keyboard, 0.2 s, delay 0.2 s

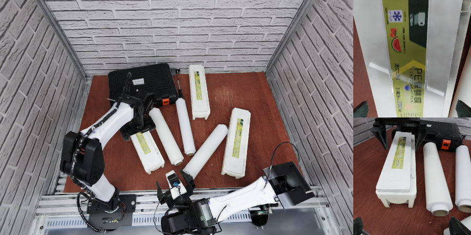R -18 735 164, -44 35 83, 88 -2 48, 97. L -164 777 376, -5 100 2, 88 3 47, 97. Camera 878, 1 86 51, 100 -1 0

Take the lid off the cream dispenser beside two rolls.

L> f4
